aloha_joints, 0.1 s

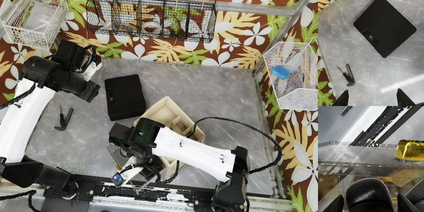R joints 73 101 100 -89 -6 -63, 75 1 194, -10 3 -99, 70 71 -5, 68. L joints -17 85 105 -84 -7 10, 306 230 305, 45 -2 -89, -39 -90 -18, 66. Camera -91 -46 887, 52 2 -86, 9 -100 3
[-0.304, 1.480, 1.838, -1.461, -0.114, 0.179, 0.69, 1.268, 1.756, 1.743, -1.559, -0.096, -1.107, 0.72]

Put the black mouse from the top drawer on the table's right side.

[-0.304, 1.480, 1.838, -1.461, -0.114, 0.179, 0.70, 1.262, 1.766, 1.730, -1.561, -0.096, -1.112, 0.72]
